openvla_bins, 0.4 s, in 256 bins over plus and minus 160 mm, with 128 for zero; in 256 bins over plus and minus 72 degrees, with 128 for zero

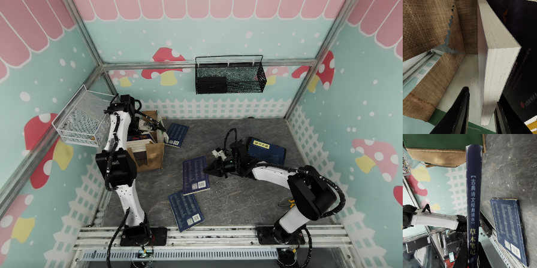R 26 179 808, -94 28 22, 35 65 67, 9. L -347 -3 901, -14 40 90, 16 91 -38, 26. Camera 890, 0 -64 -77

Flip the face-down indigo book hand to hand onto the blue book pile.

139 64 135 120 136 147 0 130 114 98 142 126 129 74
